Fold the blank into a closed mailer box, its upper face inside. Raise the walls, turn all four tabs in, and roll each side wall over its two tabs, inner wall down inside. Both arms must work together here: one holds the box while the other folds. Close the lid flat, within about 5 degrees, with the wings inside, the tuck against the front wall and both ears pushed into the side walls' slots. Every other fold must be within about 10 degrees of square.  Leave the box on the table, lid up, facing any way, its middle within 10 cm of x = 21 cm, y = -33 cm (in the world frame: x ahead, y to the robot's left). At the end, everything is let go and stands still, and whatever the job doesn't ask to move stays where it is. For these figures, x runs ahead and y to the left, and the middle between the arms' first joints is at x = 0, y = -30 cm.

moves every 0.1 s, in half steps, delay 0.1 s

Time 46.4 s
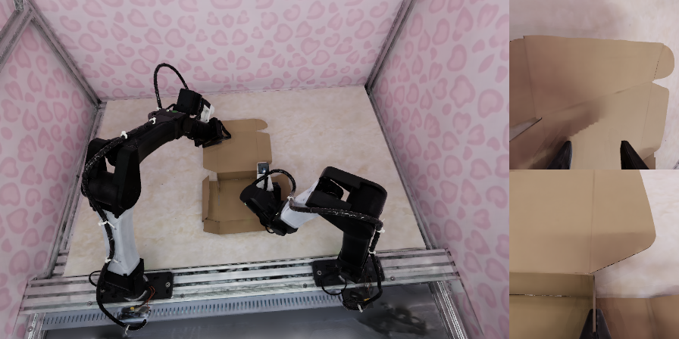C559 R503705358490549587599501511001 L474689388559575530579439500040

R502498506510504501500 L500504494
R502498506508504501500
R498494504508502503500
R498494504
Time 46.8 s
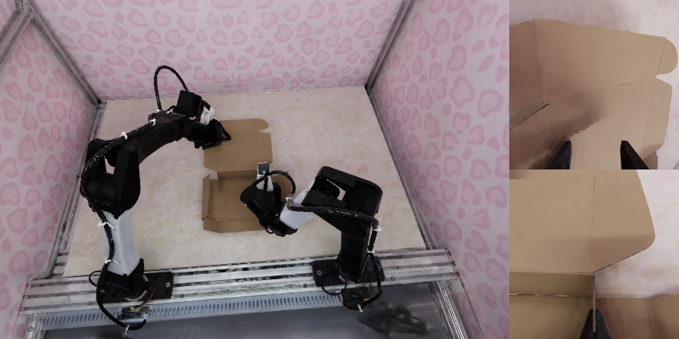C559 R504705359491546588600501510001 L474690388559575529579439500040

R498496502
R498496502
R498500500
hold
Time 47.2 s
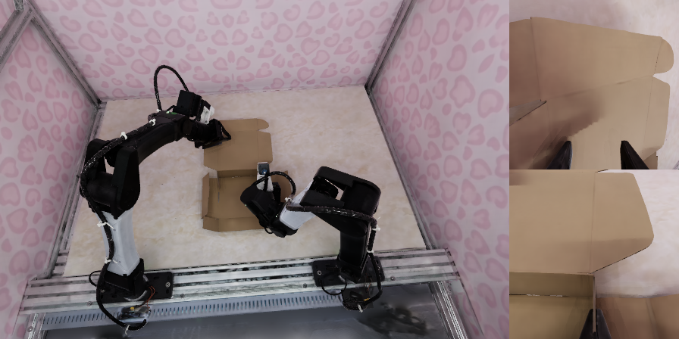C559 R504704359491544590600501509001 L474689388559575530579438499040

hold
hold
R500502498498500500514
R500502498498500500512
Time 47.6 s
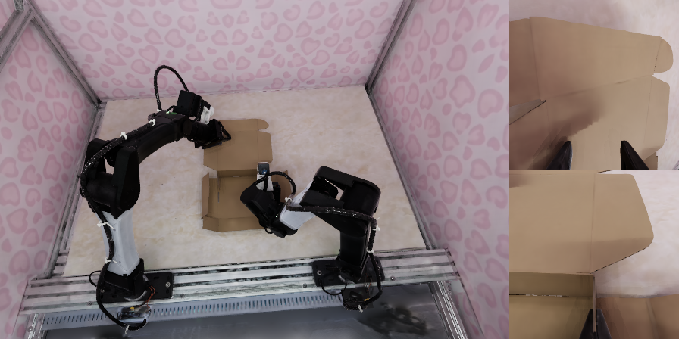C559 R504704359491543590600502509002 L474689388559575530579438499040

R500502498498500500509
hold
hold
hold
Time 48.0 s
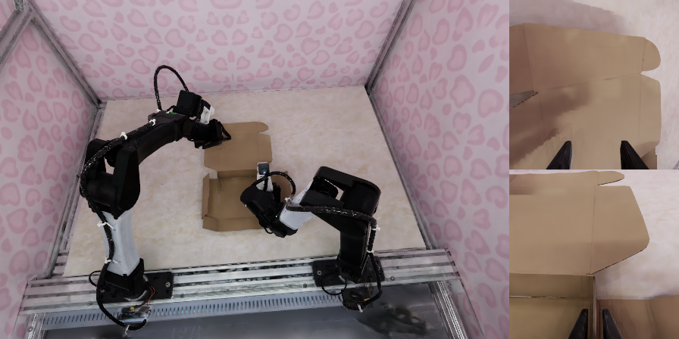C559 R504704359491543590600502509013 L474689388559575530579438499040

R500502500498500500512
R500502500498500500512
R498500500500500500506
hold
